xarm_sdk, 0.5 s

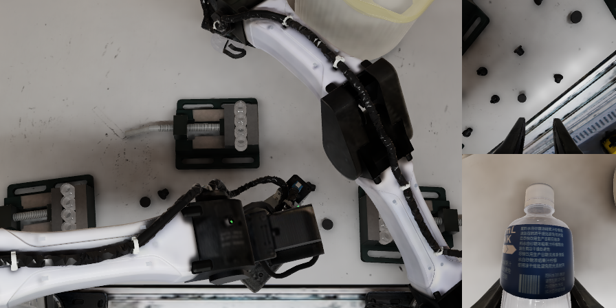R 519 -1 44, 53 -2 -85, -29 -94 -16, 58. L 90 -20 122, 17 -14 -97, -69 -72 -1, 28. Camera -34 3 878, 33 1 -94, 0 -100 -1
right.set_servo_cartesian([519.2, -0.7, 43.5, -169.4, -30.4, -22.7])
right.set_gripper_position(524)
left.set_servo_cartesian([89.8, -19.7, 122.0, -179.2, -12.8, -43.9])
left.set_gripper_position(251)

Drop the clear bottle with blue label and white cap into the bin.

right.set_servo_cartesian([479.0, 27.9, 134.2, -161.6, -34.0, -26.8])
right.set_gripper_position(160)
left.set_servo_cartesian([71.4, -50.2, 121.2, -180.2, -13.9, -46.5])
left.set_gripper_position(250)
